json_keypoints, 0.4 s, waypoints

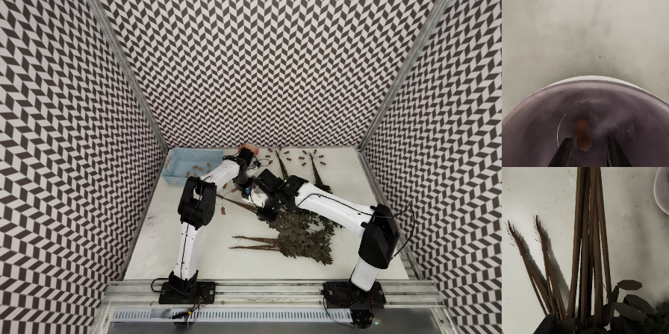R 251 23 148, 13 32 -94, 93 -37 0, 51. L 455 103 40, 24 -10 -96, -68 -73 -9, 26. Camera -115 55 888, 63 2 -78, 0 -100 -2
{"right": {"points": [235.4, -15.3, 260.9, 218.1, 36.4, 148.3, 284.1, 10.4, 148.5]}, "left": {"points": [426.1, 115.1, 156.0, 439.7, 85.7, 38.1, 471.3, 119.4, 42.5]}}

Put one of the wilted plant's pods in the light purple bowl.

{"right": {"points": [235.4, -15.3, 260.9, 219.8, 35.7, 148.3, 282.3, 11.0, 148.5]}, "left": {"points": [427.2, 112.1, 171.6, 439.4, 82.9, 53.4, 472.2, 116.7, 57.9]}}
